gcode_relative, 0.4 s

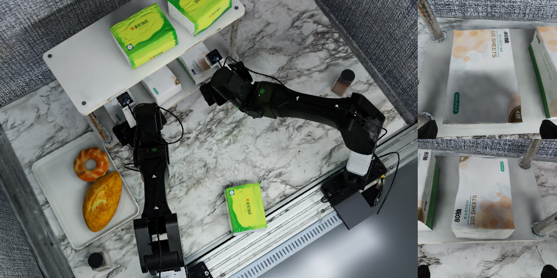R 441 -95 175, 76 -1 -65, 4 -100 6, 89. L 470 168 153, 78 3 -63, 5 -100 1, 89. Camera -46 227 1465, 25 -15 -96, -52 -85 0

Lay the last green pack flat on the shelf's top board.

T1 G91 G1 X0.0 Y0.0 Z0.0 A0.0 B0.0 C0.0 S89.6
T2 G91 G1 X-43.0 Y-15.2 Z-4.5 A1.6 B0.6 C2.6 S90.0
